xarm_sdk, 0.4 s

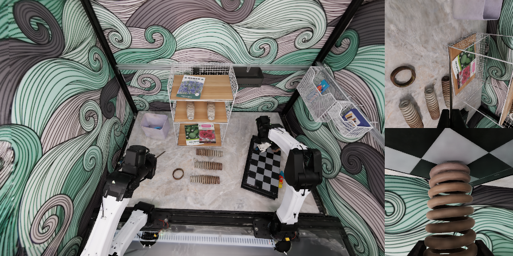R 428 -384 123, 22 -74 -64, 95 30 -2, 48. L 210 275 245, 70 -9 -71, 71 -9 70, 3. Camera -101 60 897, 61 7 -79, 8 -100 -2
right.set_servo_cartesian([427.9, -384.0, 123.4, -178.4, 50.5, 108.9])
right.set_gripper_position(440)
left.set_servo_cartesian([209.9, 274.5, 245.1, 135.4, 0.1, 82.5])
left.set_gripper_position(26)

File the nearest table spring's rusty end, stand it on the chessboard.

right.set_servo_cartesian([429.3, -385.4, 123.0, -179.3, 51.5, 108.1])
right.set_gripper_position(205)
left.set_gripper_position(0)
